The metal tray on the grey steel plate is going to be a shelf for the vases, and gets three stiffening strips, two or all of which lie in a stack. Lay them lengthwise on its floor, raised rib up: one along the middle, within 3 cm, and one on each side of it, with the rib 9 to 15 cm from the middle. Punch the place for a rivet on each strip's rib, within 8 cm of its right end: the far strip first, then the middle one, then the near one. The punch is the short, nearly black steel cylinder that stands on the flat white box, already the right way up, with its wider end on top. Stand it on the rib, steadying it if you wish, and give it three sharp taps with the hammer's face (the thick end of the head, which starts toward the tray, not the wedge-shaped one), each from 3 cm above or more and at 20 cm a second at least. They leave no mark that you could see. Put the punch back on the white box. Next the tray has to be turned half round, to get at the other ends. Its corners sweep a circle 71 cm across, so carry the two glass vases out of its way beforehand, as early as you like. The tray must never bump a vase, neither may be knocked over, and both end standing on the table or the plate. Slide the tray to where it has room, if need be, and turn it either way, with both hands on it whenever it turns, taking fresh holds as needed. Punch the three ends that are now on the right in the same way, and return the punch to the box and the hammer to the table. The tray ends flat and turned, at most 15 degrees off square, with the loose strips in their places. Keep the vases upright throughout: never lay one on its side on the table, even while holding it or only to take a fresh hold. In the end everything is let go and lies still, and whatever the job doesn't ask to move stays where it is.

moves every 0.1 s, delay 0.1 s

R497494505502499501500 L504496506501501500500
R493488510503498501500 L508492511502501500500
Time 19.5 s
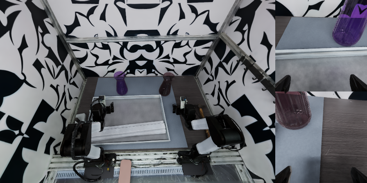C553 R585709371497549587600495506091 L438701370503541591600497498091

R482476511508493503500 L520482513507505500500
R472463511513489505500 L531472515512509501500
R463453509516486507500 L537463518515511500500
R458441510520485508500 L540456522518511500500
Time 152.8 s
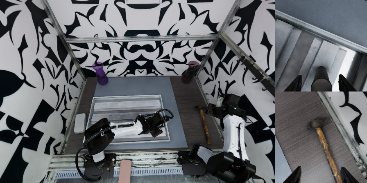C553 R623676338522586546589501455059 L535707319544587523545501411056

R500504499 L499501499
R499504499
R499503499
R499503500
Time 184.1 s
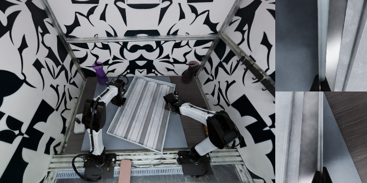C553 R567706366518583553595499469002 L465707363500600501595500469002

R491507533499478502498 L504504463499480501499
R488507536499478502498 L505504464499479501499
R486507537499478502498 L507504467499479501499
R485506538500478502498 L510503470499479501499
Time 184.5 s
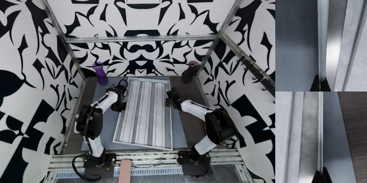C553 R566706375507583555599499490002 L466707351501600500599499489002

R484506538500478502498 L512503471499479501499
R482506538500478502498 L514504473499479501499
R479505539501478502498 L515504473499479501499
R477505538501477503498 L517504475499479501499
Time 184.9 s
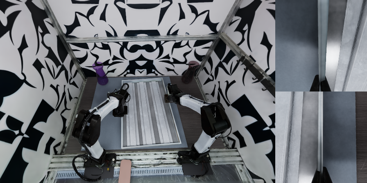C553 R562706386496584554599498510002 L470706342500600500599500510002

R475505537501477503498 L518504475499479501499
R473504535500477503498 L520504476498478501499
R471504534500477503498 L520505476498478500499
R468504531500476504498 L521505477498478500499
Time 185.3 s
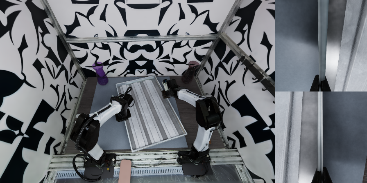C553 R558706395487584552596498528002 L475706335500600501596500528002

R465504528501476504498 L521505476498478500499
R462504525501476505498 L521504476498478501499
R459504522500476505498 L521504476498478501499
R455503519501476506498 L521504475498477501499
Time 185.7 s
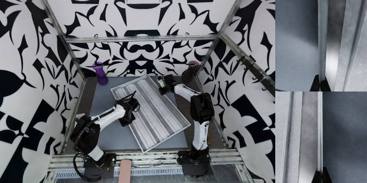C553 R551706404478585548588497547002 L482706328500600501588499547002

R453503516501476506498 L519504474498477501499
R453502512501478507498 L516504476498479501499
R455502509501479507498 L514504479498480501499
R462501506501483507498 L510504484498484501499
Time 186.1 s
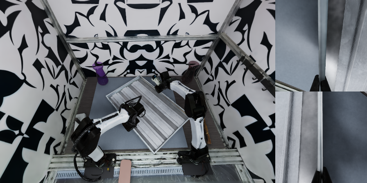C553 R540707410469586541576497565002 L490706321500600501576499566002

R467501504501486507498 L508504487498487501499
R475506503501490508498 L503509492498491501499
R480512503501492508498 L501514495498493501499
R483516503501493508498 L499519497498495502499
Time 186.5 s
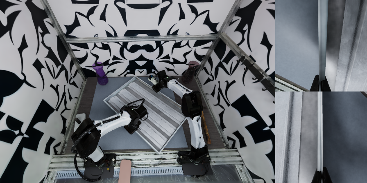C553 R535707410466586538570496571002 L492707317501600501569499572002

R483520504501494509498 L499521498498496502499
R484520503500494509498 L499521498498497502499
R484522501500494508498 L500520498497497502499
R485521500499494508498 L501518497497497501499
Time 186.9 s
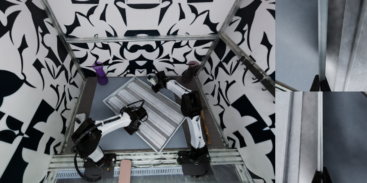C553 R533708411465585539569495572002 L492709317500600503569498573002

R487519499499495508498 L502515497496497501499
R488518499498495507498 L503514497496497501499
R489518499498495507498 L503513497496497500499
R489517499498495507498 L503513497496497500499
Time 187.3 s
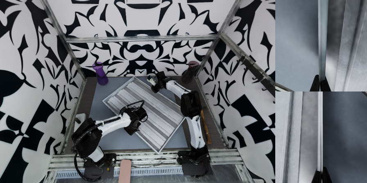C553 R532709411464585539569496573002 L491710317500600503568498573002

R489517499498495507498 L503513496496497501499
R490515499498495507498 L503512496496498500499
R492510498498496505498 L503508496496498500499
R495504497499497504498 L502504497497499499499
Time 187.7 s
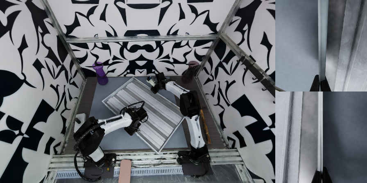C553 R531713412461584538567498574002 L491713317498600502567500574002

R496501497499497503498 L503502497
R497501497499498502498 L503502497
R497501497 L503502497
R497501497 L503502497
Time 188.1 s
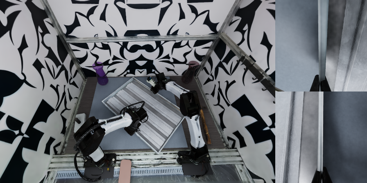C553 R530713412459583537567500574002 L491713317498600502567500574002

R497501497 L502502497
R497501497 L502502497
R498501497 L502501497
R498501497 L502501497
R499501498 L501501498
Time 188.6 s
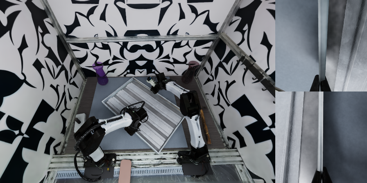C553 R530713412458583537567500575002 L491713317498600502567500574002

R500501498 L501501498
R500501498 L500501498
R501501498 L500501498
R501501498 L500501498
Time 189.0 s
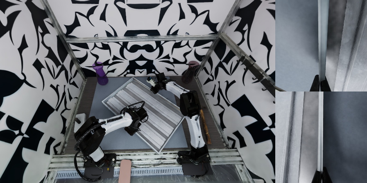C553 R530713412458583537566500575002 L492713317498600501567500574002

R501501498 L500501498
L500501498
L500501498
R501501498 L500501498
L500501498
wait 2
R501501499499500500540 L500501499500500500540
R501501499499500500540 L499501499500500500540
R500500499498502501527 L495501502502500503528
R500500498498503501500 L489500504504501506500
R500500499497504502500 L488500504504501507500
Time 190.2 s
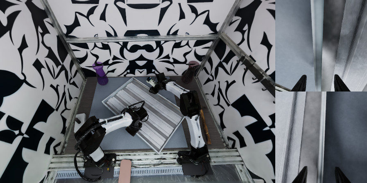C553 R530713412458583537564498577042 L495713316505600497566499575042

R500500499498503501500 L488500504504501506500
R500500499498503501500 L489500503503501506500
L491500502502501505500
R501491500 L494491501502501503500
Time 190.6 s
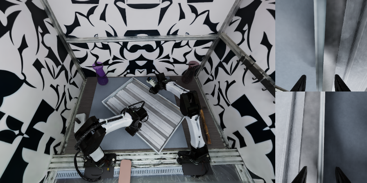C553 R530713412458583537565499576043 L493713317502600499566500575043

R501482500 L496483501
R500465500499502500531 L499466501501501500531
R499448501500503500531 L503449504502502499531
R503450489496513500516 L501450515509512498516
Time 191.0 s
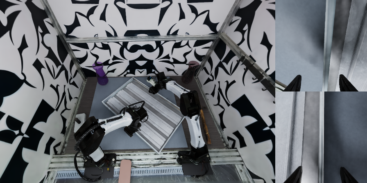C553 R530710411459584536567501575065 L492710317498600499566502575066

R508460475491523499500 L495461521514522500500
R514472450486530499500 L484476540517530502500
R517480434485533499500 L482482560519534503500
R521486425486533499500 L481485578520534502500
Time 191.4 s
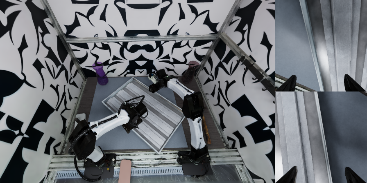C553 R532700403467587535580507559073 L490699323499599510579495561073

R523486428489533499500 L486485586522534500500
R523488430491531499500 L491486590522534499500
R523491431492530499500 L492488592521533499500
R523495429492529499500 L493488593521532499500
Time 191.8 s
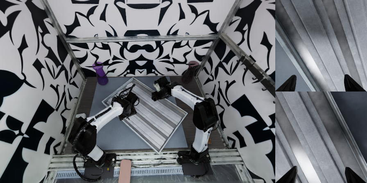C553 R538698377478593530594512532073 L481698345500597523593491537073

R523497428492528499500 L495487594521532498500
R524499428491528499500 L497486593521532497500
R525500427491528499500 L497486594522532496500
R526502427490528498500 L496485594523532496500
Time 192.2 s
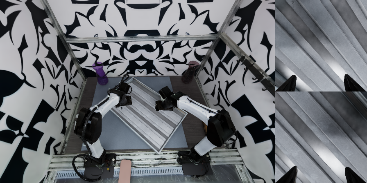C553 R544697353485595526599514505073 L474700370506594533599490511073

R526505424489528497500 L495484594524532496500
R527507424488530497500 L495484594525533497500
R529510423486532496500 L495484594526534497500
R530513425484536495500 L496486591528538497500
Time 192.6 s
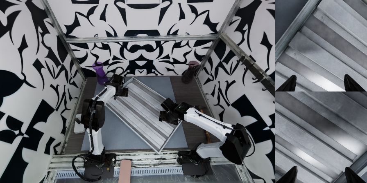C553 R549698329490598519597514480073 L468702395517589542598489484073

R529515428483540495500 L495488588529541497500
R525520445483538495500 L499490569530541497500
R520523462484535495500 L503492552530540497500
R513529479488525496500 L509501530524531497500
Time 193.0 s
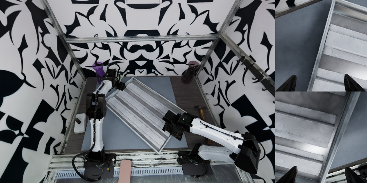C553 R555702310495600508585508448073 L463707417532581548588493452073

R508535487493514496500 L513507524520521497500
R505532493496507497500 L512505520517513496500
R502524497498503498500 L509504517514509496500
R500513500 L507497517512506496500
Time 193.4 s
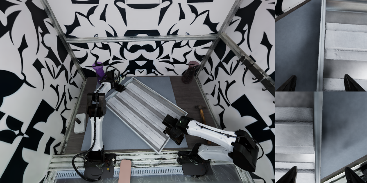C553 R557711305499600501575501434073 L463714420541577548578497438073

R501507499 L507490517512505496500
R503505498 L507486516511505496500
R505505496497499497500 L506486514511504496500
R506505495497499497500 L506486513510504496500
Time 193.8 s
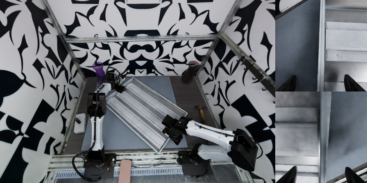C553 R556712307497600503574504433073 L464716420542576549577499436073

R506505495497499497500 L506487513509504496500
R506504495498499497500 L505486512509504496500
R505502496498499498500 L504488511507503497500
R504501497 L502491508505501498500
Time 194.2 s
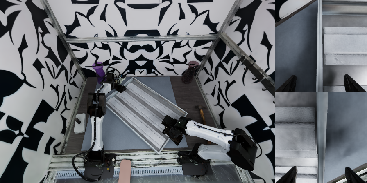C553 R556713306498600501574502433073 L465714422545573551575500434073

R503500498 L500495506503500499500
R503500498 L499497504
R502500499 L498498503
L498499501
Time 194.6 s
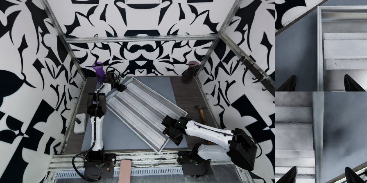C553 R557714305499600500575501433073 L466713423547570553574501433073

L498499501
L498500500
L498500500
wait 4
R500500500500500500460 L500500500500500501460
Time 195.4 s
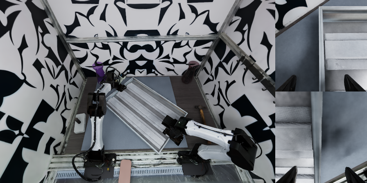C553 R557714305499600500575501434073 L466712424547570554574501433073

R500500500500500500460 L500500500500500501460
R500500500500500500460 L500500500500500501460
R500500500500500500465 L499500499499500500466
R499500500500500500475 L499501499499500500475
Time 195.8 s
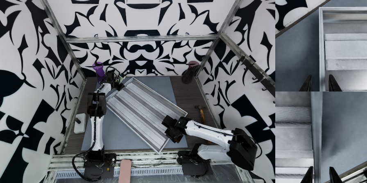C553 R557714305499600500575501434014 L466712424547570554574502433014

hold
hold
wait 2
R501488500 L500489498
R501475500 L500477498
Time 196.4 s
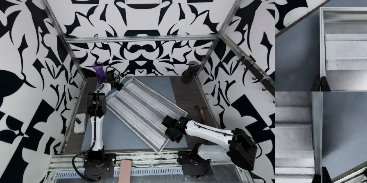C553 R557714305499600500574501433002 L466712424547570554575501433002

R501475501 L500477499
R500479501 L501478500
R500485502 L502478503504501500499
R499488502 L503478504505501500499
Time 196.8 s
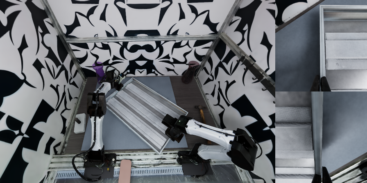C553 R558711305500600498575498434002 L465712422546573551575499434002

R499488502 L503478504505501500499
R499488502 L503478504505501500499
R499489502 L503479504505501500499
R498492503502501502498 L502479505506501500499
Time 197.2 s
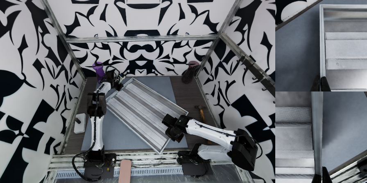C553 R558709304501600498575498434002 L465712422546574550575498434002

R497494504503501502498 L501480506506501500499
R496496505503501502498 L499480507507501500499
R495498506503501502498 L498480507507500500499
R495498506503500502498 L498481507507500500499
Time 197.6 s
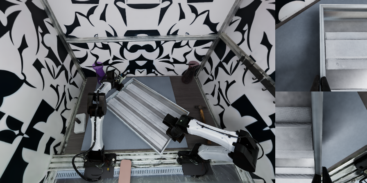C553 R559708304501600497575497434002 L466712421546574549575497434002

R495499506503500502498 L498482507506500500499
R495499505503500502498 L499485507506501500499
R495500504 L500489506505501500499
R496500503 L500493505504501500499
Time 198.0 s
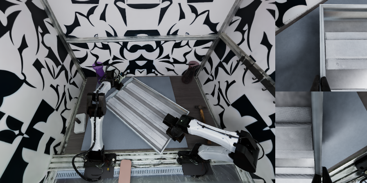C553 R559708304501600499575498434002 L466709422546573551575498434002

R496500503 L501494505504501500499
R497500502 L501495505504501500499
R497500501 L501495505504501500499
R498500501 L501496504503501500499
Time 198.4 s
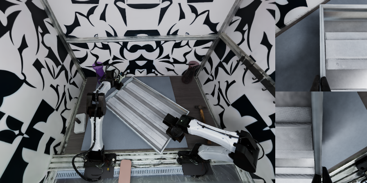C553 R559707305501600499575499434002 L465708422546573551575499434002

R498500501 L501498503
L500499503
hold
hold
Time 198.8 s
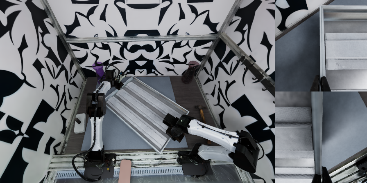C553 R558707305500600500575500434002 L466707423546571552575500434002

hold
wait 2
R501500501499499500498 L496501497500499500499
R503500503500498500498 L492501494500497500499
R507500506500494500498 L484502488500494500499
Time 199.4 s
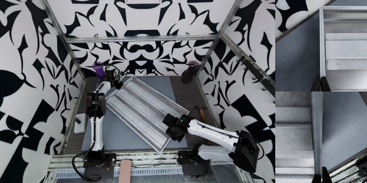C553 R558707305500600500575500434002 L466707423547571553575500434002

R511500509499491500498 L477503481499492500499
R514500513499488499498 L471504475499489501499
R516500515500487499498 L468504470499487500499
R516500517500486499498 L467505467499486500499
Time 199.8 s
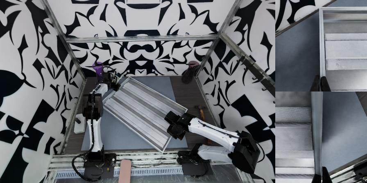C553 R561707308499600500580500441002 L458706417542570558580501440002

R515500519500486499498 L467507466498486500499
R513501521500486499498 L468508466498486500499
R511501522499485498498 L467510465498485500499
R509502524499485498498 L467511464498485500499
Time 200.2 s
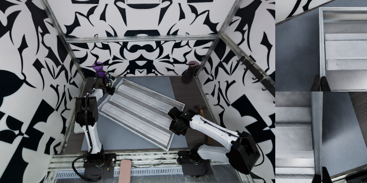C553 R565707314499600500588501453002 L447705407533570564588502453002

R509501525499485498498 L468512464497485500499
R507502526499485499498 L470511464498485500499
R506502527499485499498 L471512463497485500499
R504502529499485499498 L471513462497485499499
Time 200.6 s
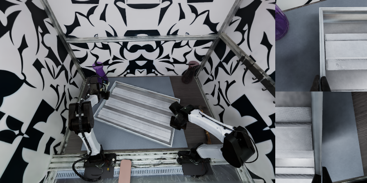C553 R566707322499600500594501465002 L437705398524569568594502465002

R502502531499485499498 L471513462497485499499
R500502534499484499498 L472514461497484499499
R498503537499484499498 L472515461496484499499
R494503539499484498498 L472515465496484499499
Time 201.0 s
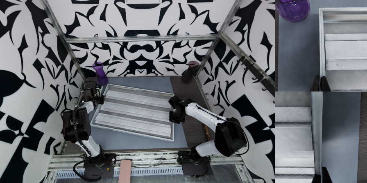C553 R565707334499600501599501483002 L425704385511569572599502483002

R490503540499485499498 L472516469496485499499
R489503535498488499498 L476517477495488498499
R489503529498490498498 L480518483495490498499
R493503519498493498498 L488519488495493498499
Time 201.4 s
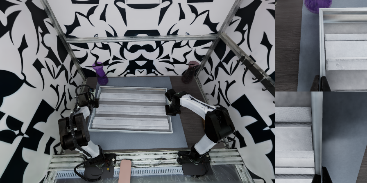C553 R560707348498600502600502498002 L414703378500567574600503498002

R496503511497495498498 L494520489494495498499
R500508502496497498498 L500526490494497497499
R503513497496498498498 L503532491493498497499
R504518494496499498498 L505537491493499497499
